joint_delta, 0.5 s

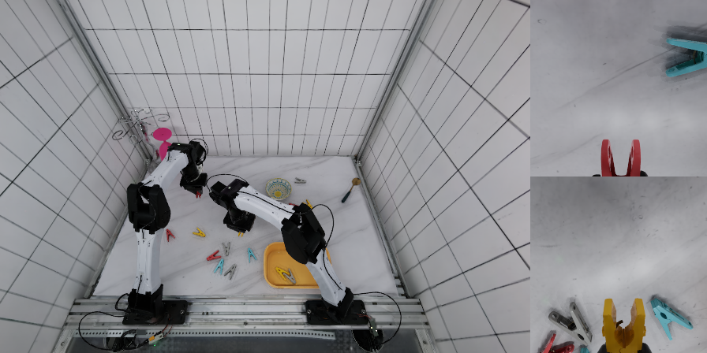R joints 51 126 112 -77 -1 70, 263 26 94, -1 -1 -100, -32 -95 2, 16. L joints -10 134 125 -81 1 -10, 447 227 91, -1 -1 -100, 1 -100 1, 16. Camera -134 -63 887, 64 0 -77, 0 -100 0

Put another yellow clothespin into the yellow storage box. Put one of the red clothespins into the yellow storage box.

R498484499492498501484 L500486501495501495484
